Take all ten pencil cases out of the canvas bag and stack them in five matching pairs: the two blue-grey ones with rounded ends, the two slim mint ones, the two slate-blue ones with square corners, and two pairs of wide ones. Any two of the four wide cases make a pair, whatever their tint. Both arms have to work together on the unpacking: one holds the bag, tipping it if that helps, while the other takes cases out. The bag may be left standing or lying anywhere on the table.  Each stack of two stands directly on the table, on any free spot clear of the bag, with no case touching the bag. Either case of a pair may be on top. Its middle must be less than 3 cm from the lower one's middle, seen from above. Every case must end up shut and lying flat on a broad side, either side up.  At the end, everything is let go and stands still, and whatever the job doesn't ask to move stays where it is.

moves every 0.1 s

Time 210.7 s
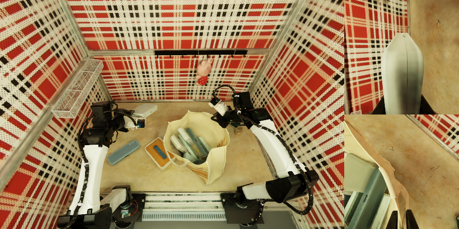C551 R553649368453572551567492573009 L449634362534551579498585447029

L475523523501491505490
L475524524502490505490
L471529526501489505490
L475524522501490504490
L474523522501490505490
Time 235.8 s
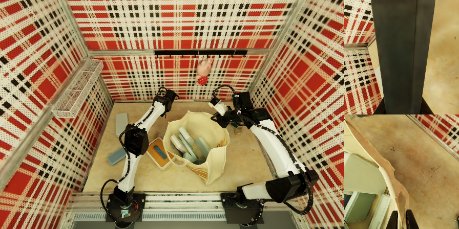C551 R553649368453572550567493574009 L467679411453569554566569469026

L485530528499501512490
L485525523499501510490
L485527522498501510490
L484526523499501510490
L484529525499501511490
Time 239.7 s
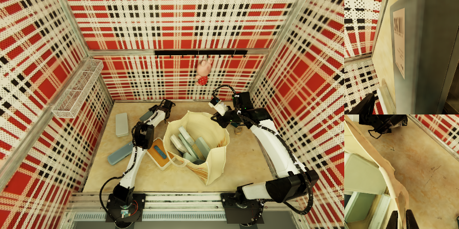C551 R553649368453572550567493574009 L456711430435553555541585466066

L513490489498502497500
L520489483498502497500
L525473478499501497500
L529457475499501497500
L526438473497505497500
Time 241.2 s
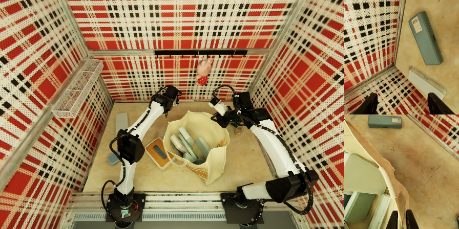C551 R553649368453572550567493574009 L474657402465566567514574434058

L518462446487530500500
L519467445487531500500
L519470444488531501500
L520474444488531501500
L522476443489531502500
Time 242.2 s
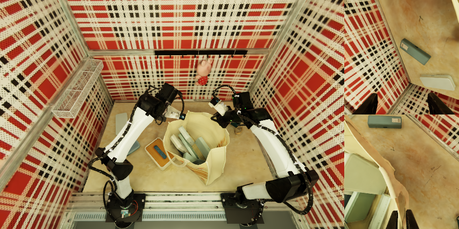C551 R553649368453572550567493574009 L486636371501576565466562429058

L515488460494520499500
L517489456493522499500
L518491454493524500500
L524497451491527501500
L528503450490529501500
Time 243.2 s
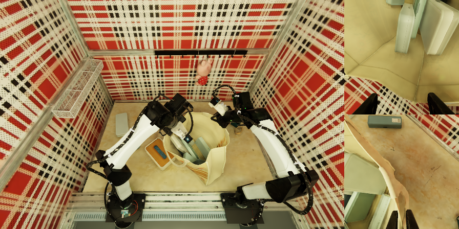C551 R553649368453572550567493574009 L501641352520586548430546446058

L529535491491515499500
L526528492492513498500
L524528493492511498500
L521526493492510498500
L519526492492509498500
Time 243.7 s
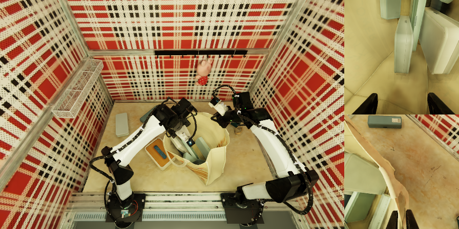C551 R553649368453572550567493574009 L508652353522588541423542452058

L518524491492509498500
L516521490492508498500
L514518490493507498500
L512517489493506498500
L511517489493506499500
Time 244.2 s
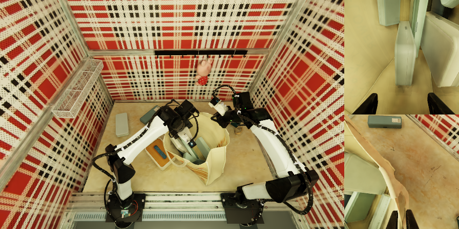C551 R553649368453572550567493574009 L511656354523589539421540454058

L511517489492506499500
L511518489492506499500
L510515488492506498500
L508512487493505498500
L507510487493505498500
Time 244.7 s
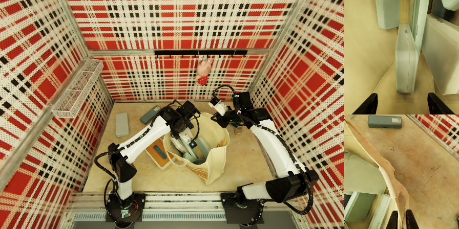C551 R553649368453572550567493574009 L513659354523590537420539455058

L506510487493504498500
L505510487493504498500
L505510487493504498500
L505507488494503498500
L504502491496503498500
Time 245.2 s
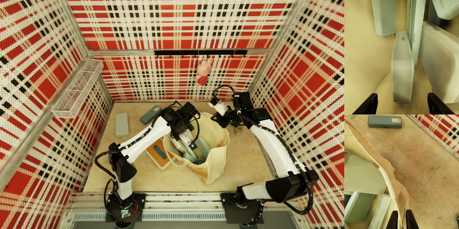C551 R553649368453572550567493574009 L514661352525591532419538455058

L502500495
L500499497
hold
L498499500
L498499500
L498499500
L498499500
L498499500
L498499500
L498499500
L498499500
L498499500
L498499501
L498498501
L499498501
L500498500
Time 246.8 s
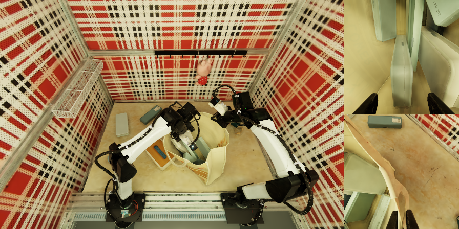C551 R553649368453572550567493574009 L515662351526592529418537456058

L500498500
L499498501
L501503504
L503509507502499499500
L505514509
L507517511
L509514512502499498500
L509513512502499498500
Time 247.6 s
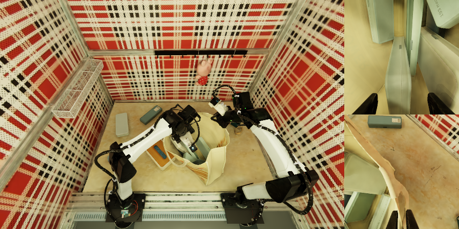C551 R553649368453572550567493574009 L515667351526592530418537456058

L508512512
L506511510
L505512510
L506514510
L506516510
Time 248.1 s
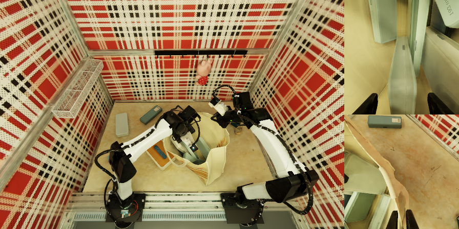C551 R553649368453572550567493574009 L517668353527591531419539456058

L506517510
L505516509
L505515508
L504513507
L504513507
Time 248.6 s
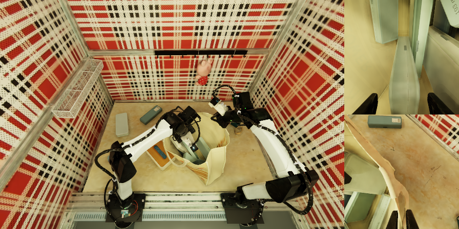C551 R553649368453572550567493574009 L517669354528591532419540457058

L503513507
L503513507
L503512505
L502507503
L501502501
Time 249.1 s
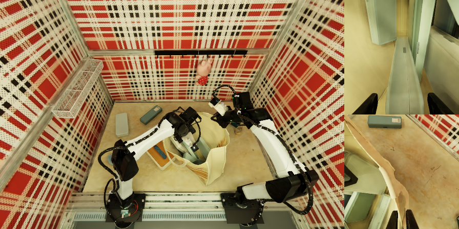C551 R553649368453572550567493574009 L518673355526591531419538456058

hold
hold
hold
hold
L500499500500500500460
L499499500500500500460
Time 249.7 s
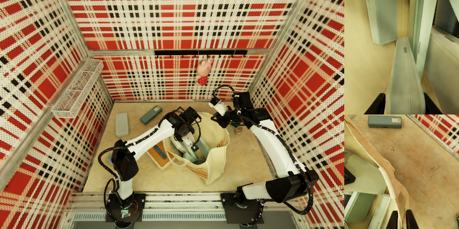C551 R553649368453572550567493574009 L518673355526591531419538456035

L500499500500500500461
L500499500500500500471
L500499500500500500471
L500499500500500500471
L501489495503500501490
L503480489505500503490
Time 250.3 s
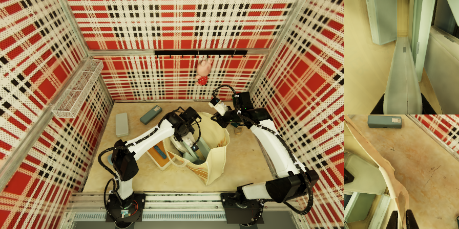C551 R553649368453572550567493574009 L518672355526591531419538456031

L504471485507500504490
L505463482508500504490
L503459480508499501490
L499458478508499499490
L493449472508499493490
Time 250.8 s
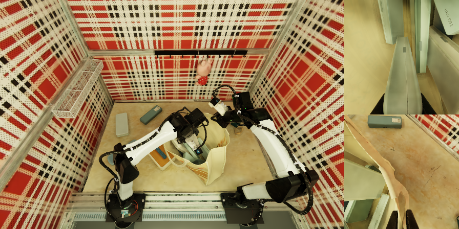C551 R553649368453572550567493574009 L521662348523590537416538462031

L489436465509500487490
L485420462511501480490
L487435473509500483490
L487440475509500483490
L487442477509500483490
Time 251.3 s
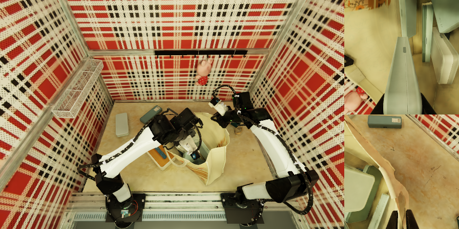C551 R553649368453572550567493574009 L516641337538581545423555468031

L485432474511501480490
L478419475513501475490
L481433484511500479490
L479433487512499479490
L478434495513498478490
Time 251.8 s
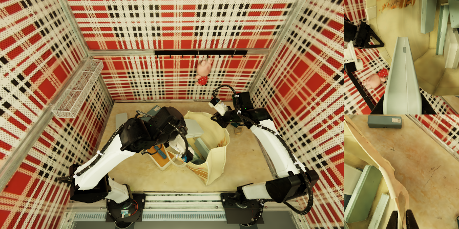C551 R553649368453572550567493574009 L509621330554566552435572477031

L472427500515497476490
L477437501513498479490
L486450501511499483490
L498468499507501488490
L503479500505501491490
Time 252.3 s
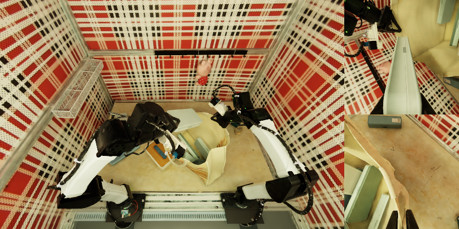C551 R553649368453572550567493574009 L501609330560553559445582482031

L504481501504501492490
L504481501504501492490
L503483500504501493490
L501485499503501494490
L500489498502501496490
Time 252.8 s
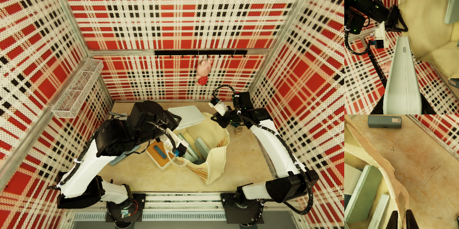C551 R553649368453572550567493574009 L503606330563549560449585485031

L498492498501500497490
L498495498
L498498499
hold
hold
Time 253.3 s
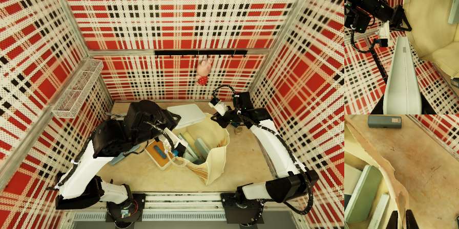C551 R553649368453572550567493574009 L502604330564547561451586486031

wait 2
L488489516503497495490
L476477531507493490490
L477480543508492489490
L488489543507495492490
L503502542504500495490
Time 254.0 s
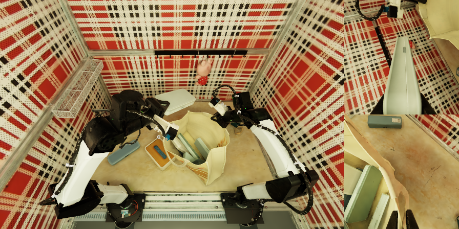C551 R553649368453572550567493574009 L492597343560535572463592486031

L510508533501502498490
L513514534500503499490
L514518535499503499490
L511521542499501499490
L511520535
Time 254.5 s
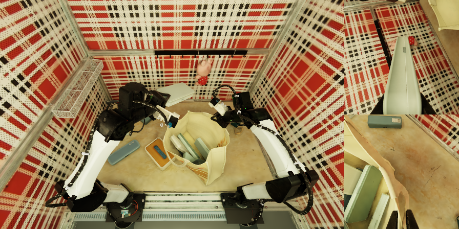C551 R553649368453572550567493574009 L493601357559534573467593484031

L511523534498502500490
L510525534498503500490
L509529539497502500490
L509527532497502501490
L510530531497503501490
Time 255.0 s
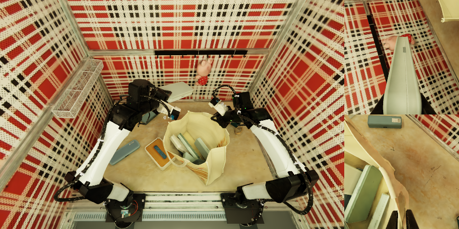C551 R553649368453572550567493574009 L495609369559535573468593481031

L509531530497503501490
L507535535497502501490
L507532530496502501490
L507535530496502502490
L507535530496503501490
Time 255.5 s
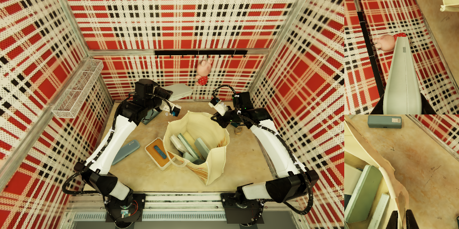C551 R553649368453572550567493574009 L496618380559538572468592478031

L506539534496503501490
L505537528496502502490
L505539528496502502490
L506539527496503501490
L505542532496503501490
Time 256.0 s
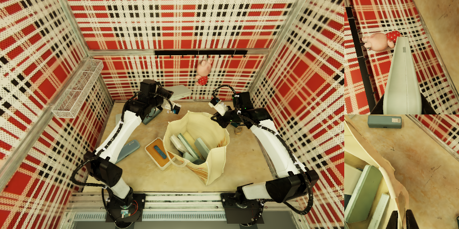C551 R553649368453572550567493574009 L497628391558540571468591475031

L504539527496502501490
L504542525495502502490
L505542524496503501490
L505545528496503501490
L503542524496503501490
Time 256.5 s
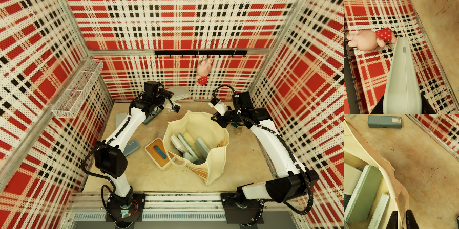C551 R553649368453572550567493574009 L498640401558543569467590472030

L504546522496502502490
L505546520496502501490
L507549523496502501490
L505545520496502501490
L504548519496502502490
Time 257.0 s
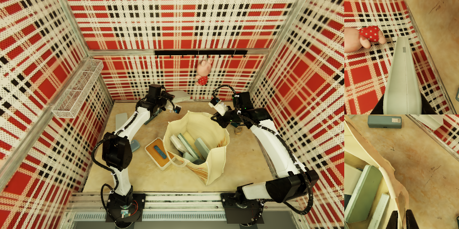C551 R553649368453572550567493574009 L499653409557546568466589469030

L504548518497502501490
L505552520497502501490
L504548516496502501490
L503550516496502502490
L504550515496502501490
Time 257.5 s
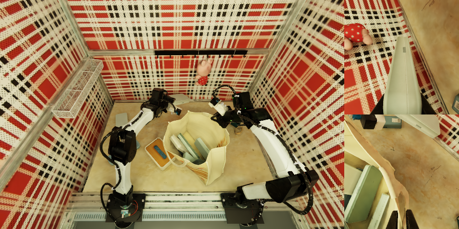C551 R553649368453572550567493574009 L501666416557547568466588467030

L504552517497502501490
L504548514497502501490
L503545511497502501490
L502537509
L502534508
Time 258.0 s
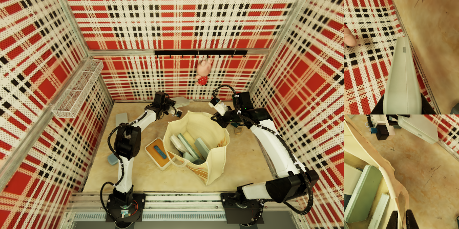C551 R553649368453572550567493574009 L502678422557548567466588466030

L501534507498501501490
L501532505497501501490
L501529504497502501490
L500527503497501501490
L500526503497501501490
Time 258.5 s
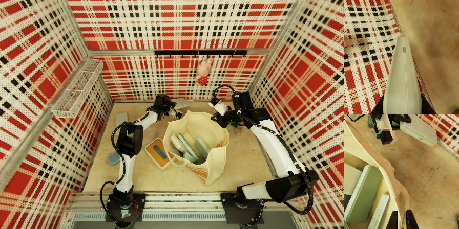C551 R553649368453572550567493574009 L503684424557548567466588466030

L500524503497501501490
L500524504497501501490
L500522503497501501490
L499518502
L499514502
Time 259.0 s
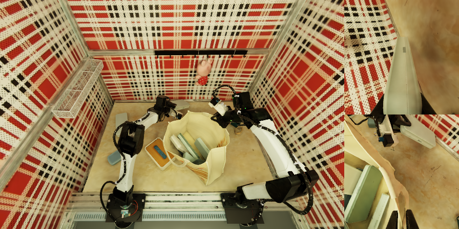C551 R553649368453572550567493574009 L503687424556549566466587465030

L499511502
L499512502
L499512501
L499511501
L500508500
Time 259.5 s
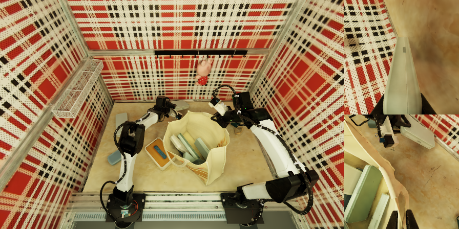C551 R553649368453572550567493574009 L503690425556550566465587464030

L501503499
hold
L501498499
hold
hold
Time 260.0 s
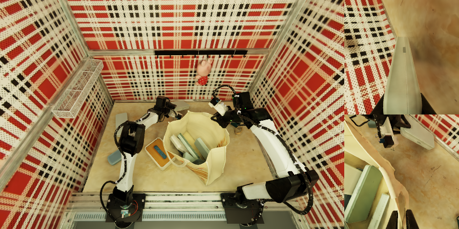C551 R553649368453572550567493574009 L503690425557550565465586464030

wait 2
L500505499501501500490
L501511499
L500515499
L500520498
L499522497498501500540
L498521496497500501540
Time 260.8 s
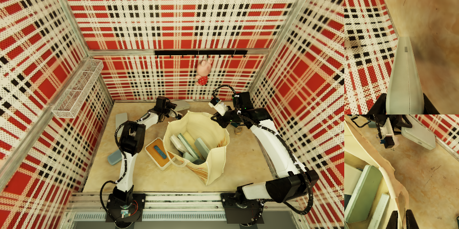C551 R553649368453572550567493574009 L504690426558547566466588468051

L495532493497500501533
L491546489496500501500
L489557486495500502500
L489559487496500502500
L485545484497500501500
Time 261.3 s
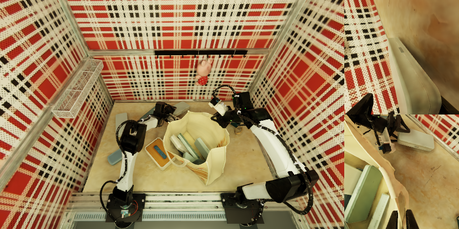C551 R553649368453572550567493574009 L501702423558548565465588467069

L482530479
L478508476
L476487474
L482452476500499499500
L487433476497498498500
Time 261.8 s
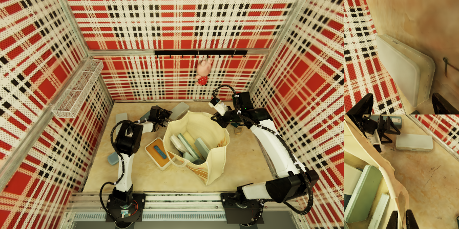C551 R553649368453572550567493574009 L493702416558549566465587466069

L496430471489496495500
L501439464479495493500
L505448460472493492500
L505453456469492492500
L507457449467492492500
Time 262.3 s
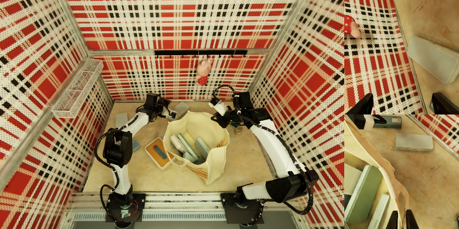C551 R553649368453572550567493574009 L494669410559550563477586454069

L506459445466491492500
L505461442466491492481
L504462439466490492481
L504464434467491492489
L504465431467491493500
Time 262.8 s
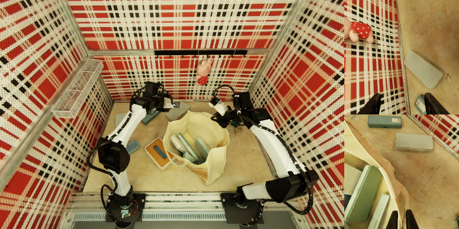C551 R553649368453572550567493574009 L498645395561558554492573432051

L504469427467491493500
L505471425467490494500
L505485426467491496500
L505494430468492498500
L503503435469493500500
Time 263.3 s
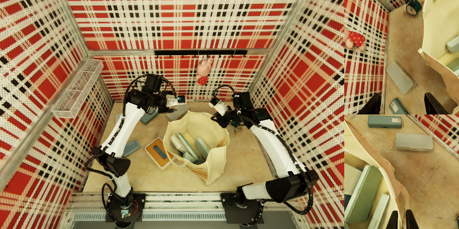C551 R553649368453572550567493574009 L503630373564565542503552415051

L498509452476494502500
L500513454477494503500
L503516451476494504500
L506512448476495504500
L507513447476495505500
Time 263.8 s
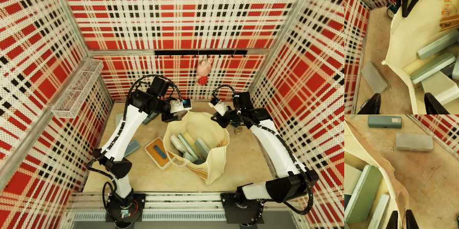C551 R553649368453572550567493574009 L508630358563572528506532405051

L506517449475494506500
L504523455476494507500
L506529457475495509500
L507535460475495510500
L506536465476496511500
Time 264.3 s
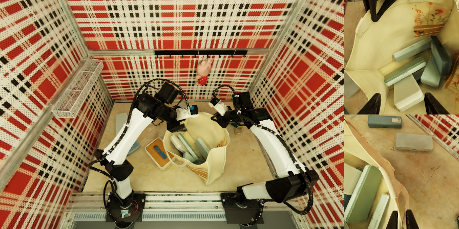C551 R553649368453572550567493574009 L514634343561578513507511401051

L508543467475497512500
L509546469475497513500
L508546470476498513500
L509548469475499513500
L509548469475499514500
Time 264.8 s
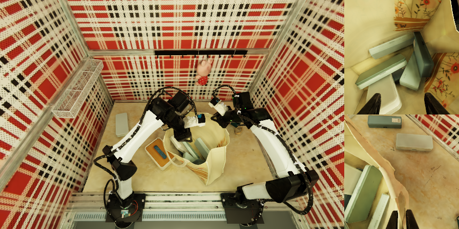C551 R553649368453572550567493574009 L520645335554584496508490401051

L507545470477499513500
L508546468477499514500
L506545467477499514500
L506542469478500513500
L502533476483500511500
